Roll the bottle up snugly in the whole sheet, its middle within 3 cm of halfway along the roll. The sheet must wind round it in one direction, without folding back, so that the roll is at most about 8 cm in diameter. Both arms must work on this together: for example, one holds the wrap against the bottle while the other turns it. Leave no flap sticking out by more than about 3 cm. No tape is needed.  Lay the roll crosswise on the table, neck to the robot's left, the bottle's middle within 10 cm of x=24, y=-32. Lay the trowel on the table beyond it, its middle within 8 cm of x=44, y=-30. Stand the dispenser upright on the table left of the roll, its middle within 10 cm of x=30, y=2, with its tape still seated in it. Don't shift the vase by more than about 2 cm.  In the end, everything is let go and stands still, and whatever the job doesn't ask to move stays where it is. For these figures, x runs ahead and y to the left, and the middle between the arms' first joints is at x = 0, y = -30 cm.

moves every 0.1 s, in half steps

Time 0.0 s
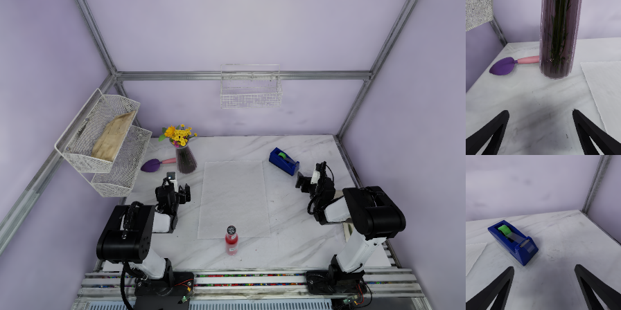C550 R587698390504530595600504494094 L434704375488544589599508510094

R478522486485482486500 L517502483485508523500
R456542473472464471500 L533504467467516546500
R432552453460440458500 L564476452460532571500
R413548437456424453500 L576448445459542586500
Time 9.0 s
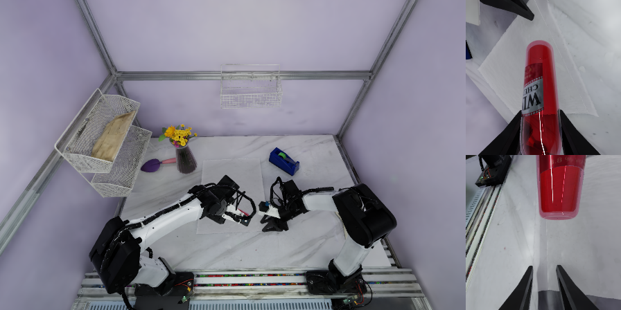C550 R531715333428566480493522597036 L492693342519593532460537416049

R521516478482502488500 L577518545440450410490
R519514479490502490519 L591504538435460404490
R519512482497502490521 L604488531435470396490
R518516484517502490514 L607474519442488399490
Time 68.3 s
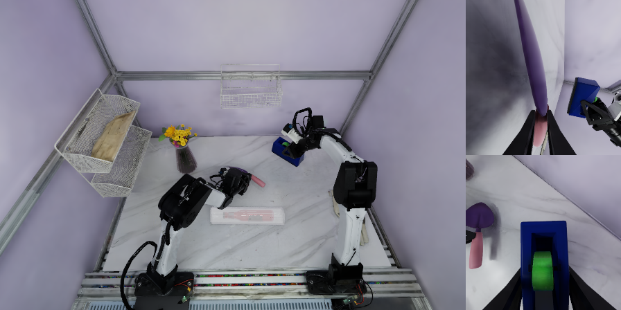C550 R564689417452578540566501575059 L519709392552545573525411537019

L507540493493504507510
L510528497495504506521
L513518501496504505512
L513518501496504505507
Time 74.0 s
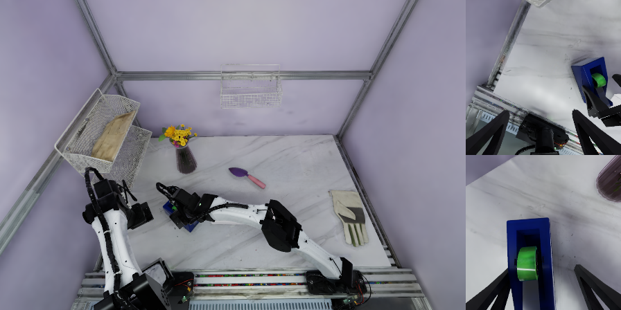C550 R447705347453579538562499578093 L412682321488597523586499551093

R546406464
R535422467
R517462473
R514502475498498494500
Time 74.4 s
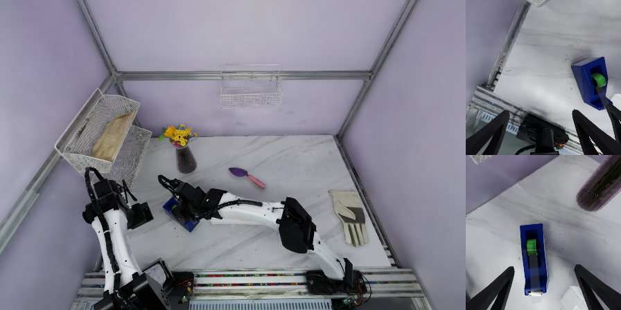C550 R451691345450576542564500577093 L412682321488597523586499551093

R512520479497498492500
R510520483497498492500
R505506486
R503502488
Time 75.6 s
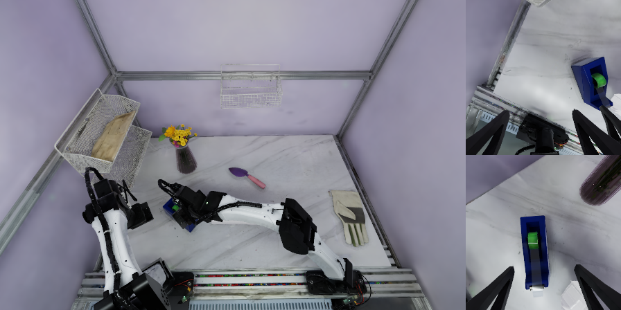C550 R453693343453578540563498578093 L412682321488597523586499551093

hold
hold
hold
hold
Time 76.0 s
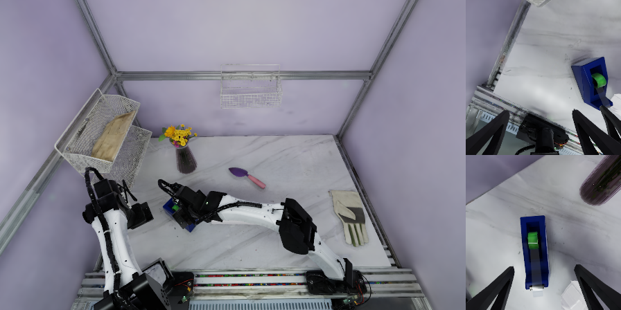C550 R453693343453578540563498578093 L412682321488597523586499551093

hold
hold
hold
hold
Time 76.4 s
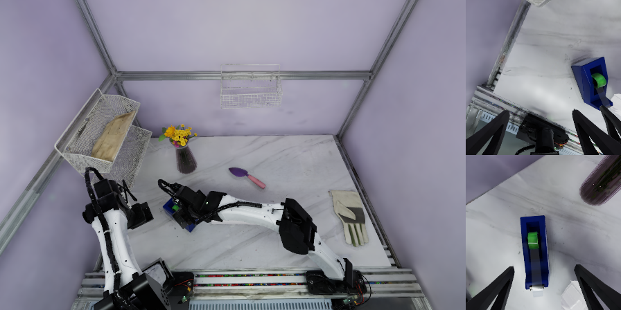C550 R453693343453579540563498578093 L412682321488597523586499551093

hold
hold
hold
hold
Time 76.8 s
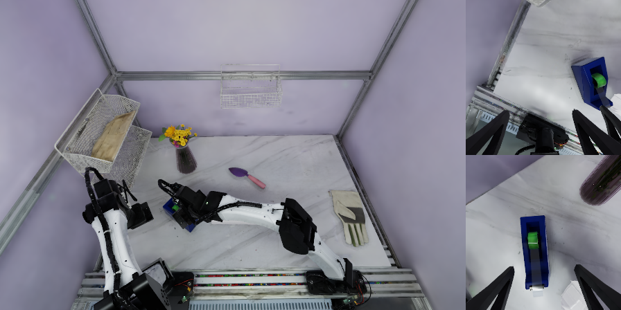C550 R453693343453579540563498578093 L412682321488597523586499551093

done
